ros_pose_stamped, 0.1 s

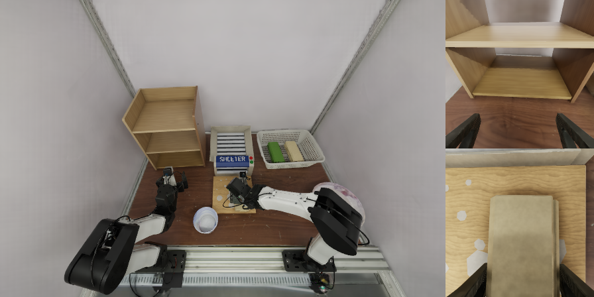R 275 -46 36, 47 5 -88, 1 -100 -5, 70. L 348 296 121, 96 15 -22, 15 -99 -4, 90. Camera -42 39 795, 64 1 -77, 0 -100 -1
right_pose: {position: {x: 0.2751, y: -0.0458, z: 0.0362}, orientation: {x: -0.970, y: 0.003, z: -0.243, w: 0.026}}
right_gripper: {position: 0.0700}
left_pose: {position: {x: 0.3476, y: 0.2956, z: 0.1212}, orientation: {x: -0.780, y: -0.046, z: -0.621, w: 0.060}}
left_gripper: {position: 0.0902}

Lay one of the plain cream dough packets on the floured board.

right_pose: {position: {x: 0.2760, y: -0.0601, z: 0.0313}, orientation: {x: -0.965, y: 0.012, z: -0.261, w: -0.007}}
right_gripper: {position: 0.0902}
left_pose: {position: {x: 0.3407, y: 0.2641, z: 0.1200}, orientation: {x: -0.816, y: -0.055, z: -0.572, w: 0.069}}
